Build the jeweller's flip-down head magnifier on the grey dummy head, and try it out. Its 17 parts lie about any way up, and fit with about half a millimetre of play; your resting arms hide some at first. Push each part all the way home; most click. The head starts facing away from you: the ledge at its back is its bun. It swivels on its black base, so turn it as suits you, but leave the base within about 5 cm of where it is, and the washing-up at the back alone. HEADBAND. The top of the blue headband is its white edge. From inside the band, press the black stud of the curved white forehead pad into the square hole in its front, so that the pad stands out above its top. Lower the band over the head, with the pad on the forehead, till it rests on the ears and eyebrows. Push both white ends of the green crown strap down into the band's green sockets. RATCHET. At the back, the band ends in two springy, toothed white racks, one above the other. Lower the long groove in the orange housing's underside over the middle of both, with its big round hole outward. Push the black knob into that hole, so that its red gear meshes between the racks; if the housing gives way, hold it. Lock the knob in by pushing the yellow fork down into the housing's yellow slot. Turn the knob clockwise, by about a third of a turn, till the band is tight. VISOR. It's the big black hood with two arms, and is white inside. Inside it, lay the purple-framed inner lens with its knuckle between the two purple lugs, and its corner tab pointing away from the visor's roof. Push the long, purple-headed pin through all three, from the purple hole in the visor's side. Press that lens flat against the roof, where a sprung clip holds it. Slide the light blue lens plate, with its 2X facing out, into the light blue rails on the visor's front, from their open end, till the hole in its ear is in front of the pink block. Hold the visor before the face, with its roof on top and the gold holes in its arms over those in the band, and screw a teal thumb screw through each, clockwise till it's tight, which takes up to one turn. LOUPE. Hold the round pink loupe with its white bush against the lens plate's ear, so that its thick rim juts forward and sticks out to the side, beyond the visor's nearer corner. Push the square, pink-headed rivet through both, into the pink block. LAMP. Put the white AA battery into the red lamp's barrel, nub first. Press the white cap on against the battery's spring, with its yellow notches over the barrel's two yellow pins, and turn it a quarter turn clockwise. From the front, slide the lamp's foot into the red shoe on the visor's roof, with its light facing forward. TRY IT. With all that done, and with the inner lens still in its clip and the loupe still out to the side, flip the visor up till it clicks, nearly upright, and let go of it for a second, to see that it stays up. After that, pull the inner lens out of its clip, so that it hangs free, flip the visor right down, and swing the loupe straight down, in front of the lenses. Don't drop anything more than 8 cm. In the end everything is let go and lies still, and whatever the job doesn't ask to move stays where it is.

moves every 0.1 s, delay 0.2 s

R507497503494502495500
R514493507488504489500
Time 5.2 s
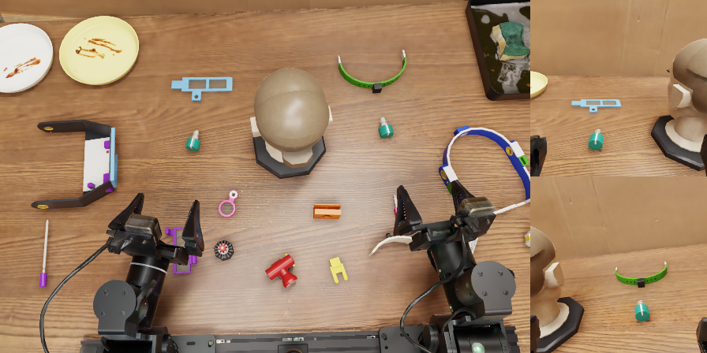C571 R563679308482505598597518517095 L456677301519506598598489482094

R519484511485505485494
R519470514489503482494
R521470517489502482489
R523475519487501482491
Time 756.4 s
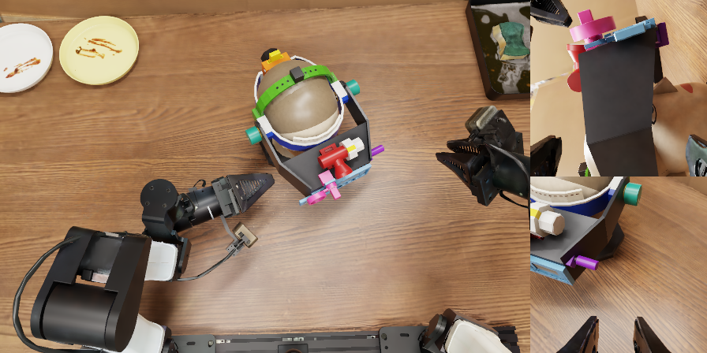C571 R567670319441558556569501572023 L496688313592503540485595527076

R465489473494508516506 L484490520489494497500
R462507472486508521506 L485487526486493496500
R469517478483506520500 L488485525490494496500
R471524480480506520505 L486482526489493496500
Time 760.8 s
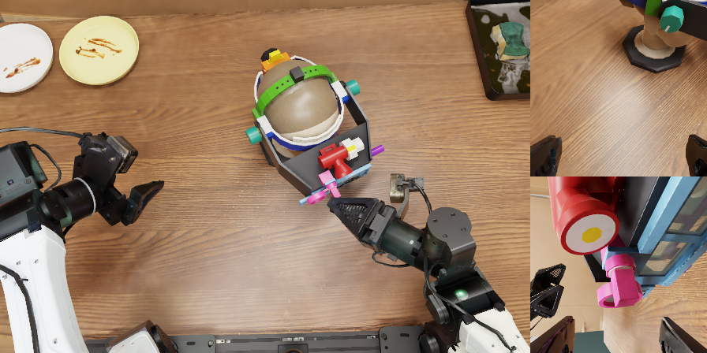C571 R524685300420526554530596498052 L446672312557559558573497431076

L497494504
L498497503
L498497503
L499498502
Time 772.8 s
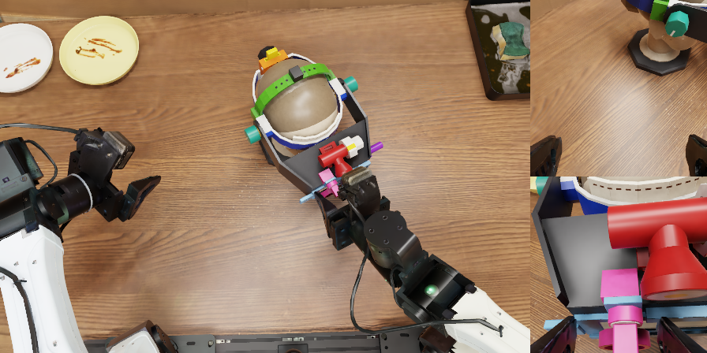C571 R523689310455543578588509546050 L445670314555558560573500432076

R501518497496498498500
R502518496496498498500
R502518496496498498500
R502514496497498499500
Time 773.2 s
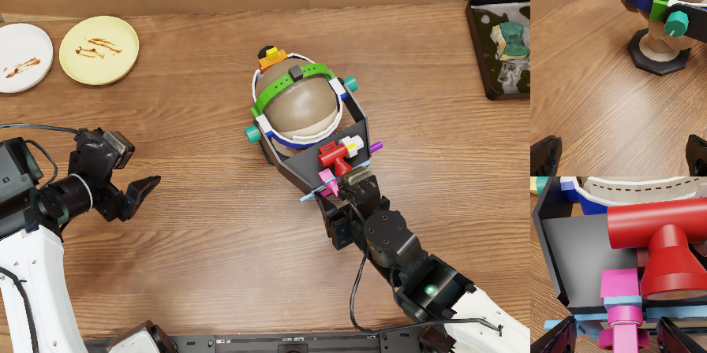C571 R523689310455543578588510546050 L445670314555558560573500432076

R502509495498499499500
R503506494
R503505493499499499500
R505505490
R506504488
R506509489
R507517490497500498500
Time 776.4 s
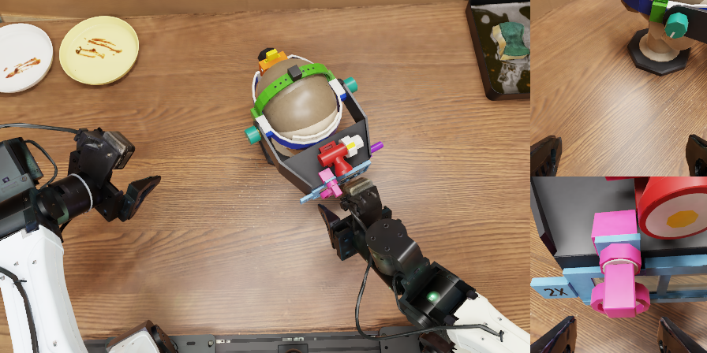C571 R525696306454548575588510547050 L445670314555558560573500432076

R495489510
R495488510
R495486508503500501500
R495483508504500502500
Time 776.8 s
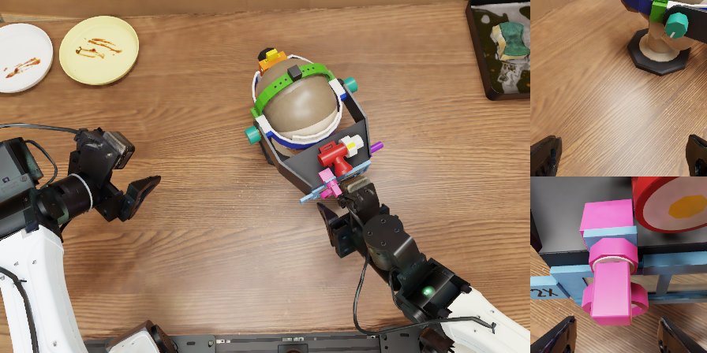C571 R525698307455550574588509547050 L445670314555558560573500432076

R495482508504500502500
R495483507504500502500
R495483507504500502500
R497487506503500502500
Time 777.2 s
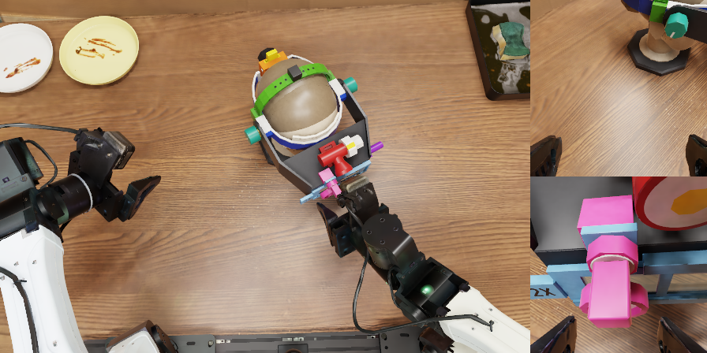C571 R525698307455550574588509547050 L445670314555558560573500432076

R498492503
R499497502
R500498501
hold
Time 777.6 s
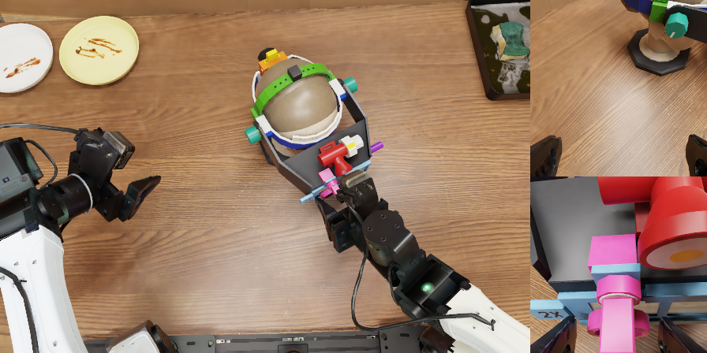C571 R524694309454547575587509548050 L445670314555558560573500432076

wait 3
R500500500500500500495
R500500500500500500495
R500500500500500500495
R500500500500500500495
R500500500500500500495
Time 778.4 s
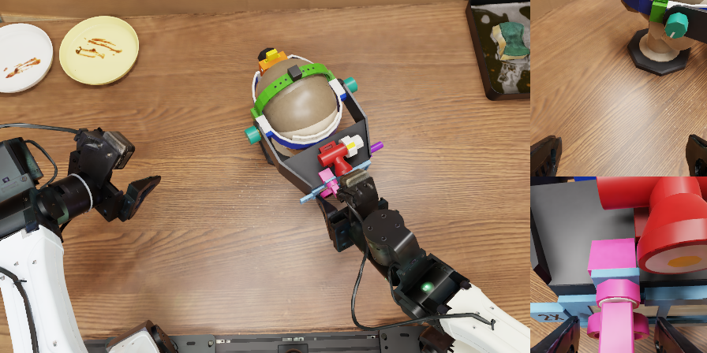C571 R524694309454547576588509548046 L445670314555558560573500432076

R500500500500500500495
R500500500500500500495
R500500500500500500495
R500500500500500500495
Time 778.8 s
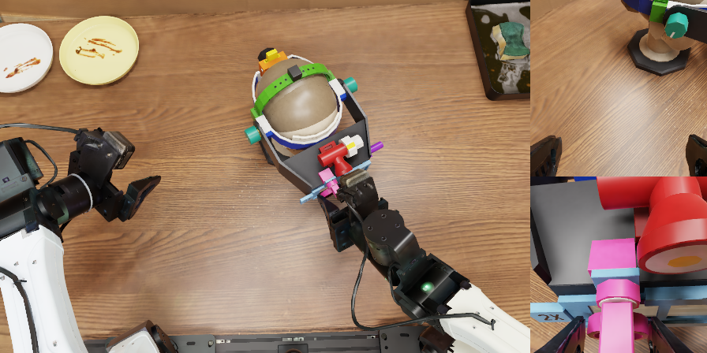C571 R524694309454547576588509548038 L445670314555558560573500432076

R500500500500500500495
R500500500500500500495
R500500500500500500495
R502500501503500495508
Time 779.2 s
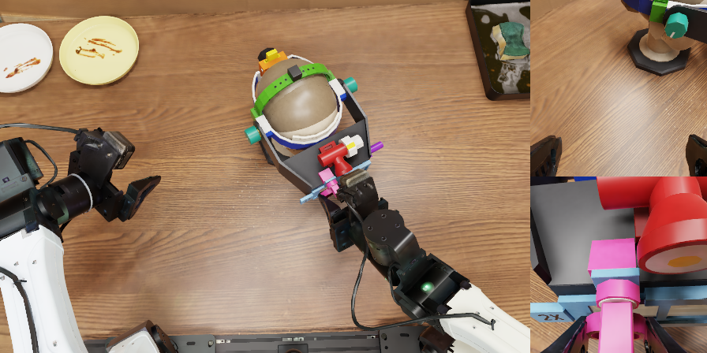C571 R524694309454547576588509548034 L445670314555558560573500432076

R503500501505500489500
R504500502507501485500
R506500503509502482500
R507501504510502481500
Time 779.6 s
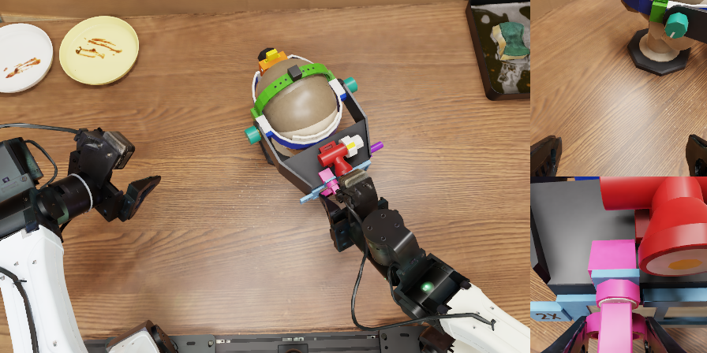C571 R524694310456547576587504548034 L445670314555558560573500432076

R508500504510502481500
R506500503508502486500
R505500502505502491500
R503500501503502494500
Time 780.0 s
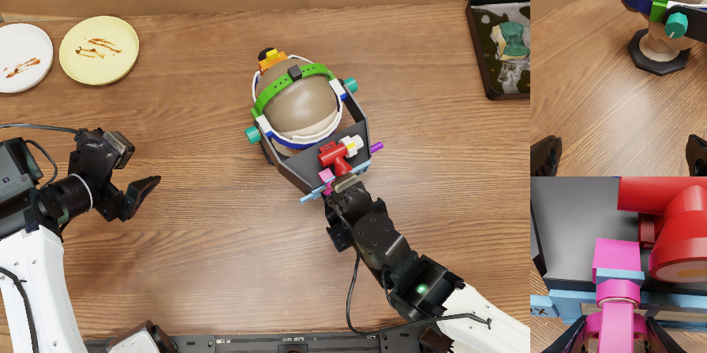C571 R525694310464547581587485548034 L445670314555558560573500432076

R503500501502502496500
R502500501502502497500
R502500501
R502500501
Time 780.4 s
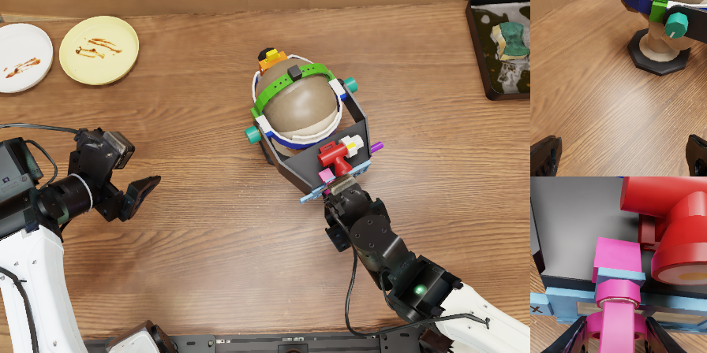C571 R526694311466546582586480547034 L445670314555558560573500432076

hold
hold
hold
hold
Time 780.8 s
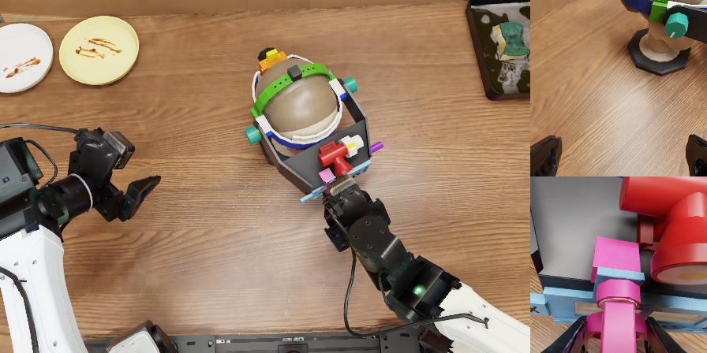C571 R526694311468546583586477546034 L445670314555558560573500432076

R501500500500500501516
R501500500500500500516
R500501499499500500509
hold
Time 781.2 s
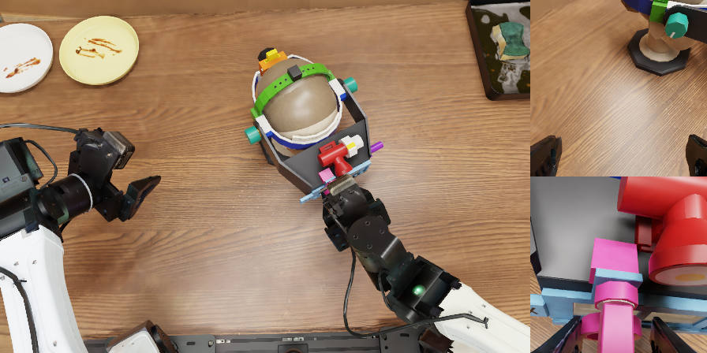C571 R526693311468546583586477546045 L445670314555558560573500432076

hold
hold
R501499494
R504497489
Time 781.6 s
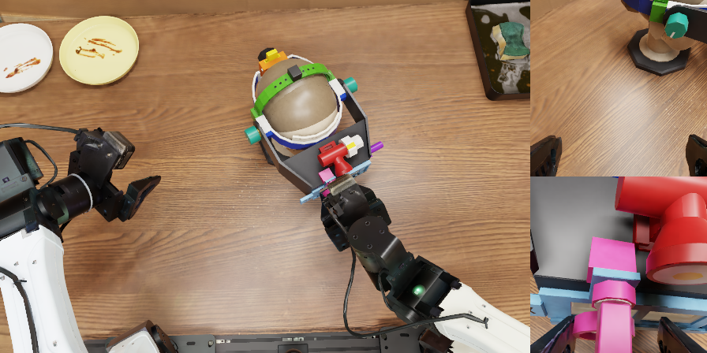C571 R527694311469546583586477545050 L445670314555558560573500432076

R502495491
R502495491501500503500
R504500489
R505500488
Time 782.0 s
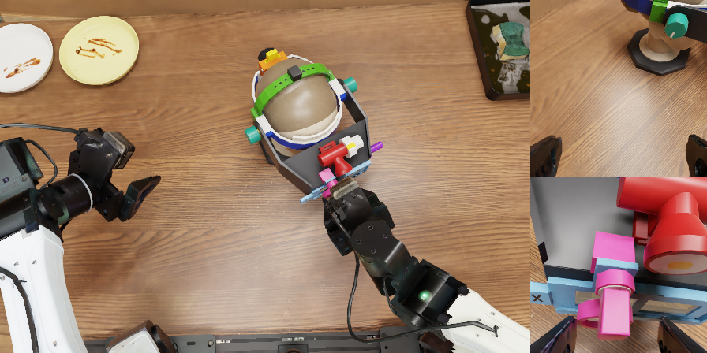C571 R527692309468546583586477546050 L445670314555558560573500432076

R506501489
R506504490
R506505490
R506507489
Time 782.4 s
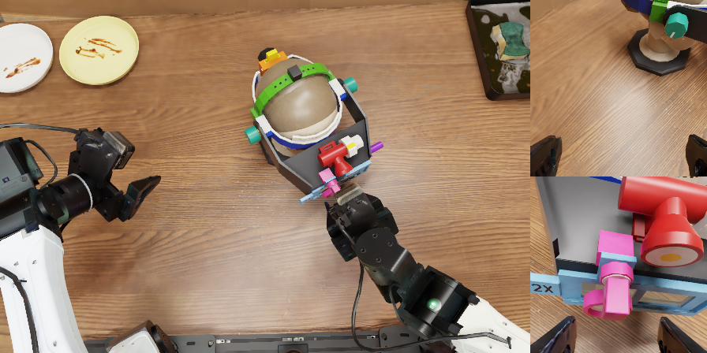C571 R528690306467545583586477546050 L445670314555558560573500432076

R505507492
R504508495
R504511496
R503511496
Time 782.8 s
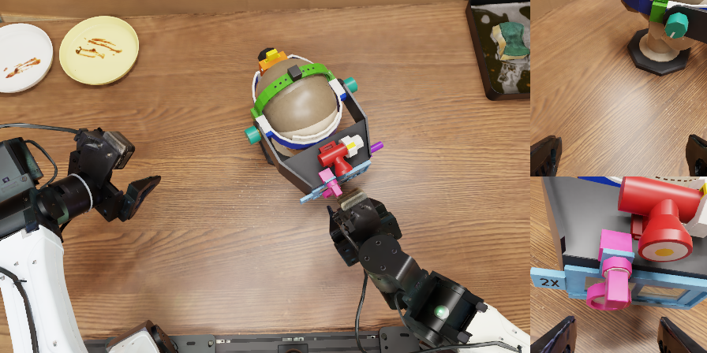C571 R529689304467544583586478546050 L445670314555558560573500432076

R503511496
R503511496
R503511496
R503508497
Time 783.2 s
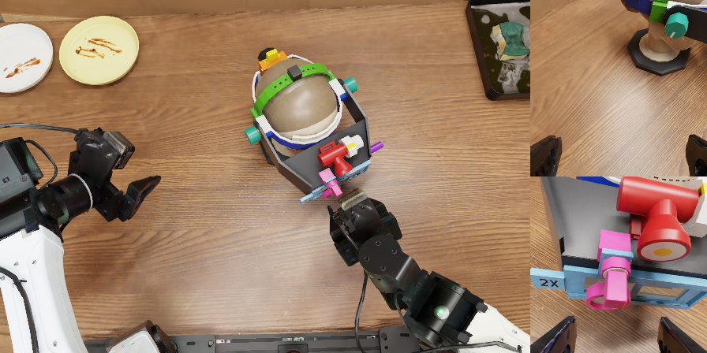C571 R529689304467545583586478546050 L445670314555558560573500432076

R502504498
hold
hold
hold
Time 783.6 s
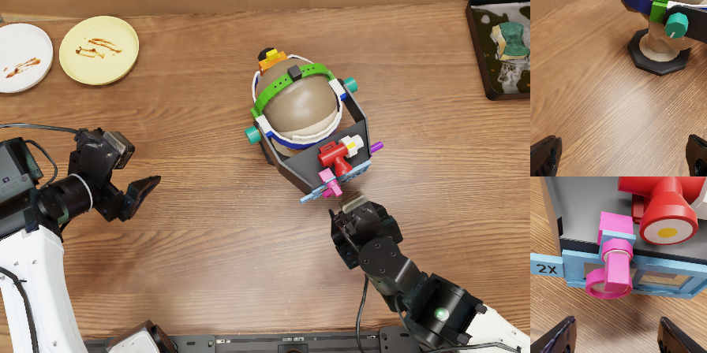C571 R530691303468546583586478546050 L445670314555558560573500432076

R513494499496500495500
R526487497492500491500
R519475501496499495500
R514462508498497500500
R521468509493496497500
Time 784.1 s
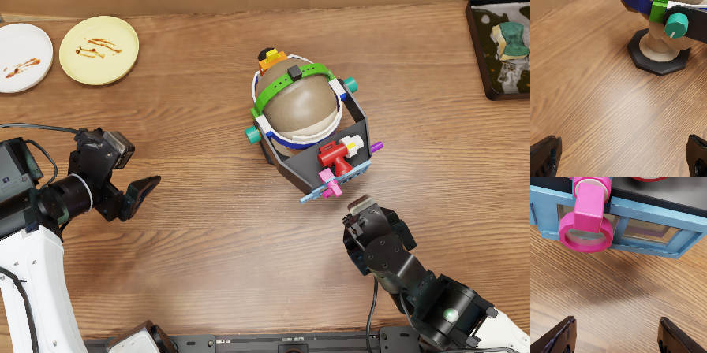C571 R538695301476557579585473546050 L445670314555558560573500432076

R523472509491495496500
R519469509492492500500
R520470509491491502500
R522472509490490503500
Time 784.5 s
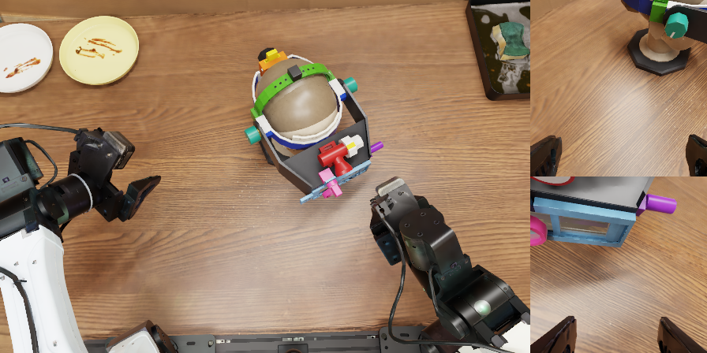C571 R550688303484566574586473543050 L445670314555558560573500432076

R507475508495488504500
R506473512500488507500
R512472514501490509500
R522468519501492511500
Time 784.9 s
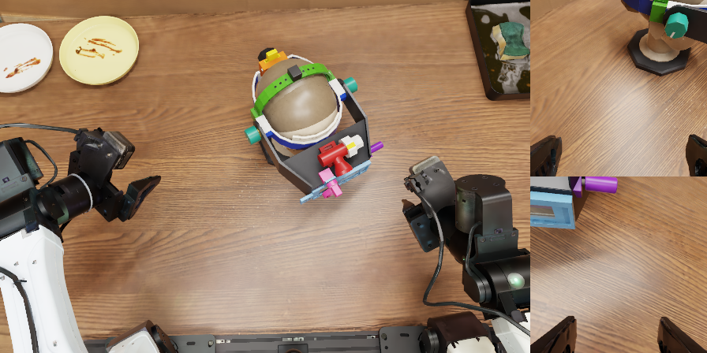C571 R560684305485575564587480545050 L445670314555558560573500432076

R510473515503490509500
R509473518507490509500
R515472519508492510500
R522470523509495510500
